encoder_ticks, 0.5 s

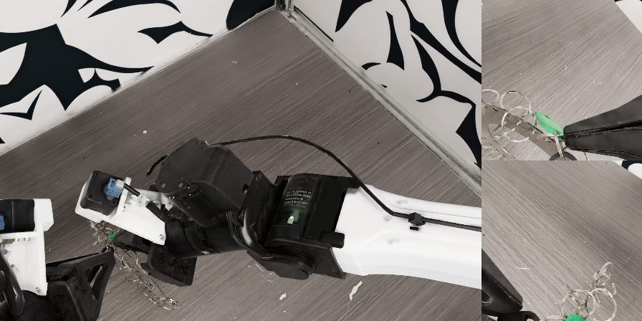R joints 32 93 71 -14 -12 -7, 383 -16 217, 56 59 -58, 72 -69 -1, 2. L joints -26 94 74 -18 30 -9, 373 23 223, 37 -75 -56, -63 -64 44, 17. Camera 136 -4 753, 41 -30 -86, -59 -81 0
2409,3102,2856,1885,1912,1969,2,1756,3118,2892,1844,2384,1941,17

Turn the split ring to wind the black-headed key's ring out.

2413,3101,2859,1883,1935,1975,0,1757,3149,2960,1805,2387,1941,1
